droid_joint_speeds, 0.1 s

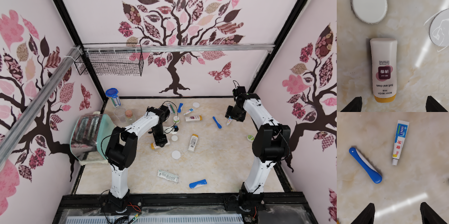R joints -2 112 100 -62 5 21, 435 -332 131, 25 -11 -96, -40 -92 0, 54. L joints -28 114 90 -67 5 45, 320 116 73, -5 -5 -100, -95 -29 6, 74. Camera -127 63 881, 64 0 -77, -1 -100 -1

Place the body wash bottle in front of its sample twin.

[-0.07, 0.86, 0.88, -0.20, 0.01, 0.28, 0.42, 0.00, -0.01, 0.00, 0.02, 0.01, 0.01, 0.19]
